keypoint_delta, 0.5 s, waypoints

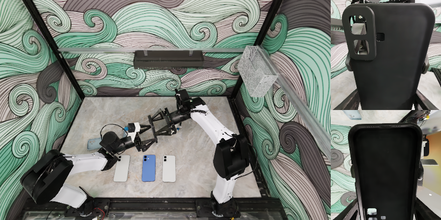R -54 600 408, -92 25 -30, 31 0 -95, 74. L -64 647 404, 93 -11 35, 35 -2 -94, 74. Camera 885, 0 76 65, 100 0 0

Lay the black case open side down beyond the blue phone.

R500500499502498489497497507 L503493501494494509504489485
